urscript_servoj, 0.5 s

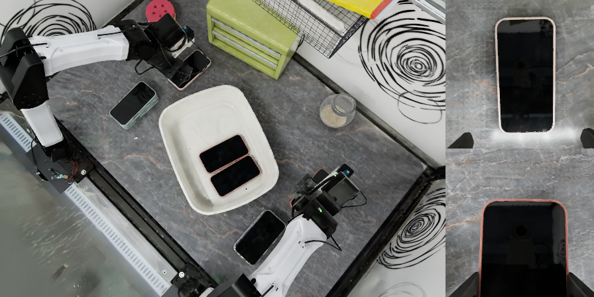R joints -5 102 71 -34 -1 -3, 420 -339 82, 43 -2 -90, -3 -100 1, 74. L joints -11 110 82 -43 -4 -12, 427 229 74, 32 0 -95, 0 -100 0, 93. Camera 187 -200 902, 18 17 -97, 68 -73 0
servoj([-0.0888, 1.7826, 1.2456, -0.5903, -0.0165, -0.0598]) # right
rq_move(54) # right
servoj([-0.1917, 1.9192, 1.4258, -0.7583, -0.0647, -0.2034]) # left
rq_move(1) # left

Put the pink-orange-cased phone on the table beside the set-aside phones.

servoj([-0.0858, 1.8070, 1.1550, -0.3828, -0.0482, -0.0666]) # right
rq_move(88) # right
rq_move(0) # left
